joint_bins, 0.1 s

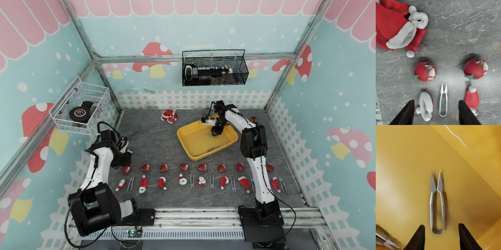R joints 16 142 125 -65 -9 -50, 487 -137 45, 9 18 -98, 92 -40 2, 39. L joints 18 74 54 -58 3 19, 237 374 122, 20 1 -98, 0 -100 -1, 50. Camera -121 42 884, 63 0 -78, -1 -100 0

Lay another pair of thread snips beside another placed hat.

128 129 129 127 128 129 108 128 128 128 128 128 128 137
